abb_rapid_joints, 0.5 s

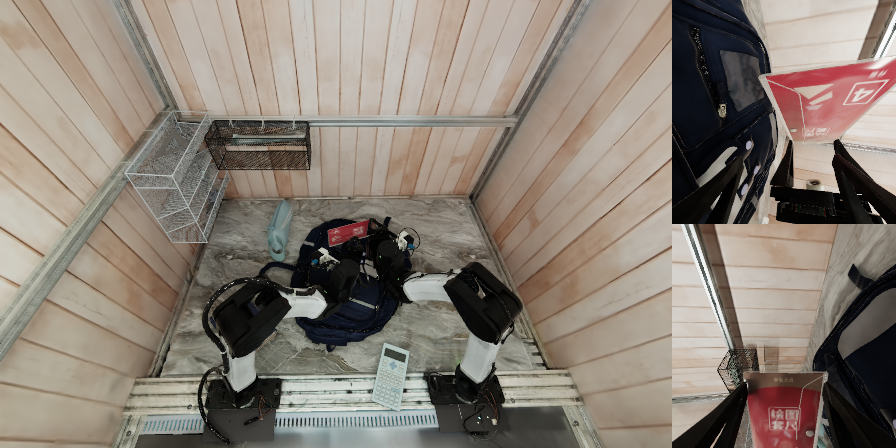R joints 37 106 48 50 29 91, 444 -76 163, 98 14 -12, -12 -5 -99, 76. L joints -50 106 50 40 -34 -96, 381 -10 135, 93 -26 -24, 21 -12 97, 93. Camera -117 52 888, 63 -1 -78, -2 -100 0
T_ROB_R: MoveAbsJ [36.8,105.8,48.1,50.4,28.5,91.4], vmax, fine, tool0;
T_ROB_R: g_MoveTo 75.6;
T_ROB_L: MoveAbsJ [-50.5,106.4,50.2,40.0,-34.1,-95.7], vmax, fine, tool0;
T_ROB_L: g_MoveTo 92.9;

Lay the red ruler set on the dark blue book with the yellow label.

T_ROB_R: MoveAbsJ [36.8,105.2,48.1,50.4,28.5,91.1], vmax, fine, tool0;
T_ROB_R: g_MoveTo 65.0;
T_ROB_L: MoveAbsJ [-50.4,106.8,51.3,49.2,-41.9,-95.5], vmax, fine, tool0;
T_ROB_L: g_MoveTo 93.4;
